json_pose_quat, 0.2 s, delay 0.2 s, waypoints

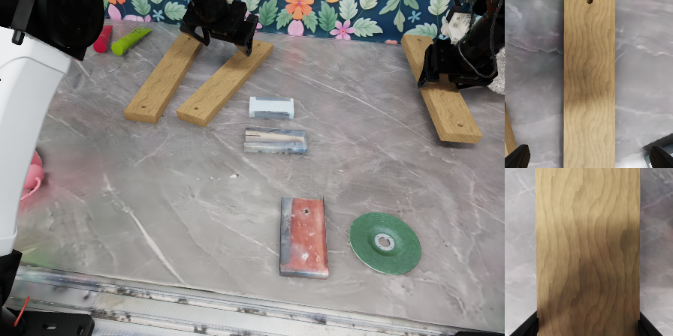R 488 -324 54, 46 1 -89, -4 -100 -3, 62. L 540 97 91, 40 -19 -90, -40 -92 1, 92. Camera -104 28 419, 69 1 -73, 4 -100 2
{"right": {"position": [0.488, -0.324, 0.054], "rotation": [0.012, -0.971, 0.023, -0.236], "gripper": 0.062}, "left": {"position": [0.540, 0.097, 0.091], "rotation": [0.052, 0.953, -0.199, 0.222], "gripper": 0.092}}

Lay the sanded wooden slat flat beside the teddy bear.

{"right": {"position": [0.478, -0.330, 0.024], "rotation": [-0.003, -0.977, 0.026, -0.210], "gripper": 0.021}, "left": {"position": [0.540, 0.101, 0.079], "rotation": [0.041, 0.957, -0.196, 0.211], "gripper": 0.093}}
